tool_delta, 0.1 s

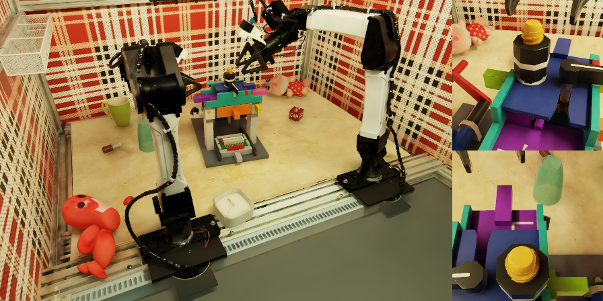R 52 350 965, -82 54 -21, -25 -1 97, 59. L -99 378 892, 85 22 49, 50 1 -87, 50. Camera 640, 0 58 82, 100 0 0

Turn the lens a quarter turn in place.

R503498500501501500501 L500500500500500500499
